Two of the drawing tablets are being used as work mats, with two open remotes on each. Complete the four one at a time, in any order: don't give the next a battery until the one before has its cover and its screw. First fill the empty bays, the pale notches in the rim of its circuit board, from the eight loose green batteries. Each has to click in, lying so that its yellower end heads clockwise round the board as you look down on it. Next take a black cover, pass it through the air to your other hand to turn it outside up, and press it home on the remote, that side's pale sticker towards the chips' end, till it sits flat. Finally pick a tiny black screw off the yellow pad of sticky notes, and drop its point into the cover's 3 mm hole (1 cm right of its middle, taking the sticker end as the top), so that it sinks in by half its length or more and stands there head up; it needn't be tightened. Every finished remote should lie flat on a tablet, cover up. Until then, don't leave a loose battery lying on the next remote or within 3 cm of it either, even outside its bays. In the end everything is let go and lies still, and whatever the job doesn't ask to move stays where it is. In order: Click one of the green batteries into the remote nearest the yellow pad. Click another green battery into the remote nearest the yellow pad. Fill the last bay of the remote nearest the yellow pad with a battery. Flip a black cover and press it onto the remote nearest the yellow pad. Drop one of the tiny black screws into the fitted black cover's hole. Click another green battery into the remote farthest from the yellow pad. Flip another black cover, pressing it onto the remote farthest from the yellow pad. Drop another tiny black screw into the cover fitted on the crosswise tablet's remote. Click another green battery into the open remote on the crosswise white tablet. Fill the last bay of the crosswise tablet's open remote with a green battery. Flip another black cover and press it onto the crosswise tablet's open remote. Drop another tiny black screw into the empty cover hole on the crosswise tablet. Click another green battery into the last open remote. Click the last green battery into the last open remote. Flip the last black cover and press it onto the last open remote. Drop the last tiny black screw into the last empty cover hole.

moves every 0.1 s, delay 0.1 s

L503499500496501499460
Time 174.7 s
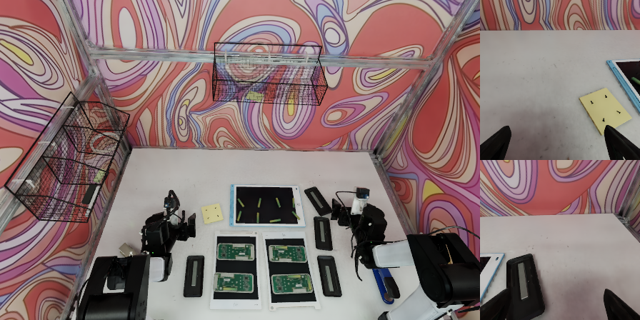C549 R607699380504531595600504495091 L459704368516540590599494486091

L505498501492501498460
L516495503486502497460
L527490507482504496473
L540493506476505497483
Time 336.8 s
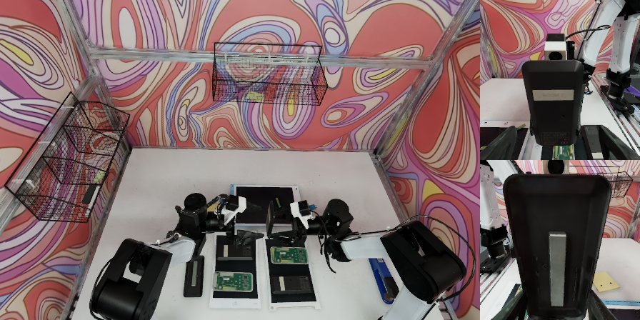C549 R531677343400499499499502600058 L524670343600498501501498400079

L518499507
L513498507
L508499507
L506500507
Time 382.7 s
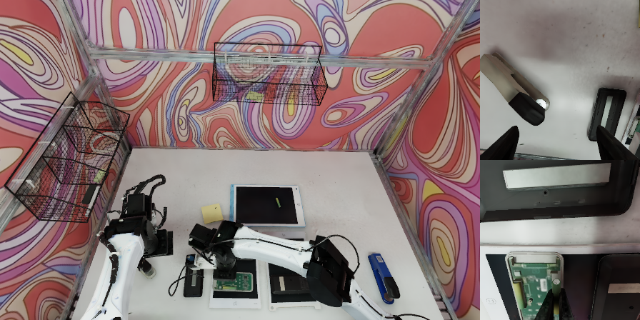C549 R497716324496600502506498600007 L446693332496596526599500514075

R503504498
R503504498
R503504498
R502502499
hold
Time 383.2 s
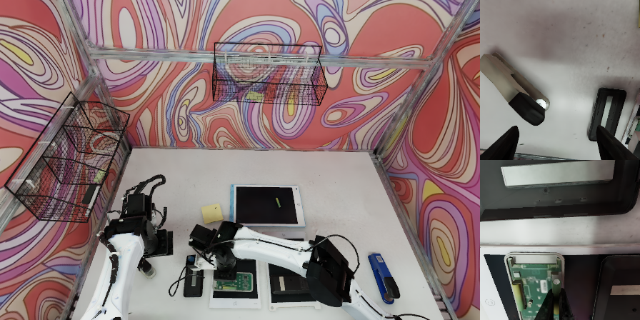C549 R498717323497600501506499600007 L446693332496596526599500514075

hold
R502503499499500498494
R503504499
R503506499
R503505499499499498494
R505513498498499496494
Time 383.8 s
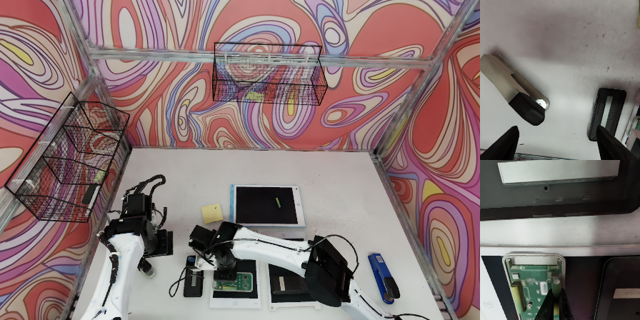C549 R498718323497600501506499600007 L446693332496596526599500514075

R508521497498500494494
R510526496497500492494
R513531495496500491494
R517540493495500488494
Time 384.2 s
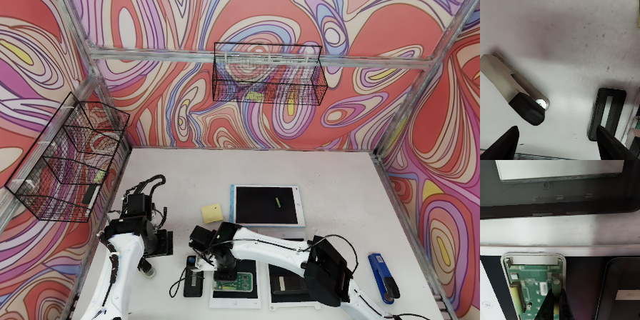C549 R498719323498600501506500600007 L446693332496596526599500514075

R521548491494500486494
R527557488493500484494
R532566486492500481494
R500500500500500500494
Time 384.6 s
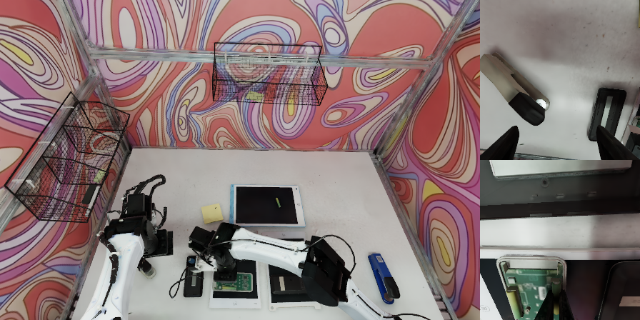C549 R498720323500600500506500600007 L446693332496596526599500514075

R500500500
R500501499
R501502499
R501502499
R501502499
R501502499
R501502499
R501502499
R501501499500500499514
R501499499500500500511
R501497499500500500509
R501495499
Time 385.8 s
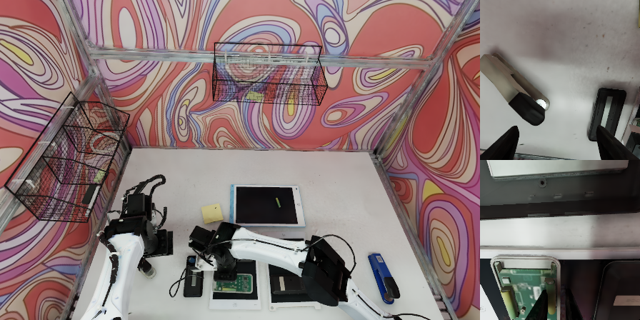C549 R498720323499600500506500600018 L446693332496596526599500514075

R501490499501500501500
R501484499501500502500
R501477500502500504500
R501469500502500505500
R506462512504511507508
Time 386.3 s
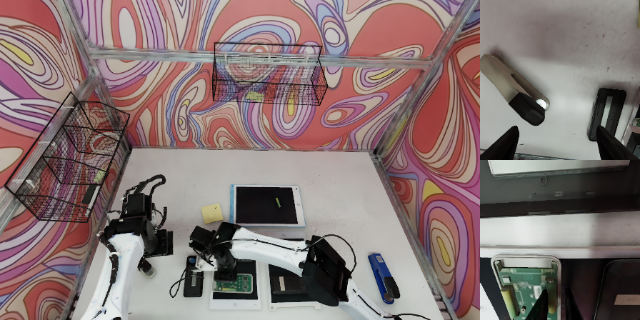C549 R499720323500600500506500600018 L446693332496596526599500514075

R510456524505522509508
R524457544506532510500
R534462563507537511500
R541469573508538510500
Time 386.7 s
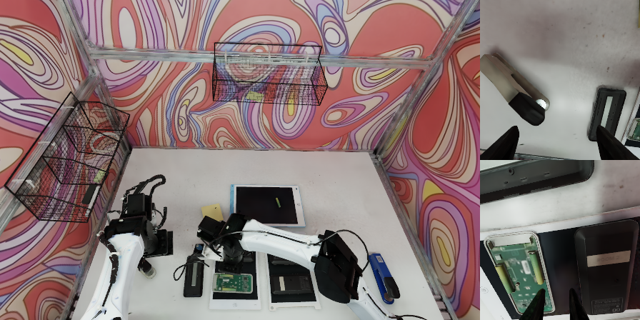C549 R505713330496600502525499597025 L446693332496596526599500514075

R541475574509537510500
R539478572509535510500
R538479571510534509500
R537480571510534509500
